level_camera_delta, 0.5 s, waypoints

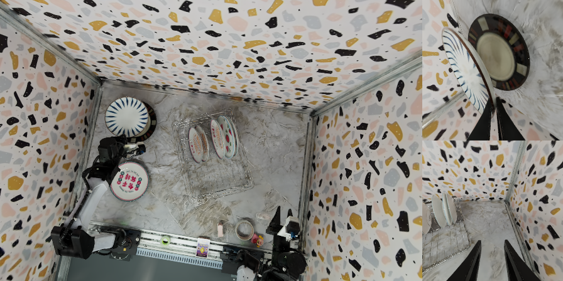R 268 823 -161, 25 38 89, 97 -4 -25, 36. L -416 1001 141, -7 73 68, -16 67 -73, 8. Camera 1119, 0 99 12, 100 0 0

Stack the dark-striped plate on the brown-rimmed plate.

R500500500500500500501 L514529499501488489492
